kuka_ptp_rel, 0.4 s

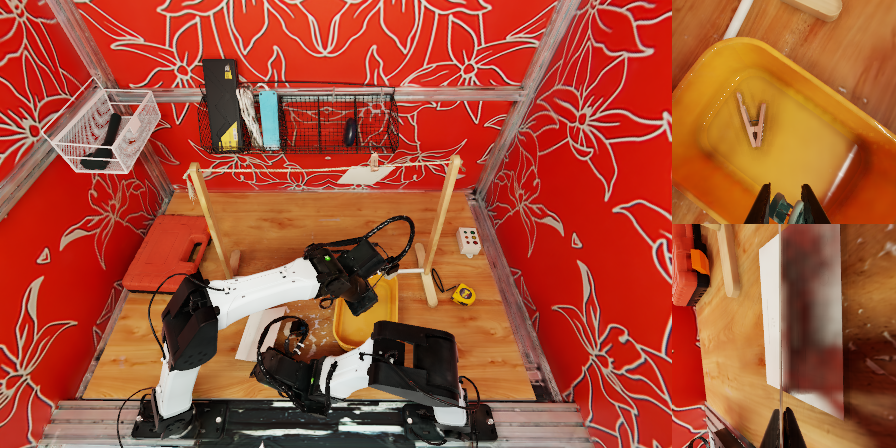R joints 82 109 48 23 22 92, 133 136 42, 48 65 -59, -13 -61 -78, 1. L joints -60 117 99 -46 -1 3, 254 -123 129, 24 -38 -89, -88 -48 -3, 21. Camera -124 -54 871, 64 1 -77, 1 -100 -1

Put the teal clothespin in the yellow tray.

R: PTP_REL {A1 0.21, A2 -0.33, A3 0.17, A4 -0.67, A5 0.38, A6 0.08}
R: GRIP(0.0)
L: PTP_REL {A1 0.23, A2 3.30, A3 -3.33, A4 4.78, A5 0.77, A6 -0.70}
L: GRIP(11.0)
